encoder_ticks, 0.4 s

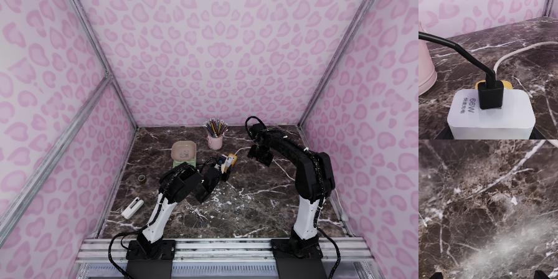R joints 17 113 91 -62 8 49, 388 -205 98, 14 -9 -99, -53 -85 0, 71. L joints -44 130 50 68 -11 -2, 401 -34 51, 83 -52 -21, -54 -84 0, 60. Camera -119 50 885, 64 1 -77, -1 -100 -1
2243,3329,3083,1347,2138,2602,71,1547,3529,2614,2827,1923,2030,60

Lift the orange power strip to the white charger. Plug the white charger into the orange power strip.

2243,3329,3083,1347,2138,2602,72,1538,3421,2520,2812,1913,2028,80
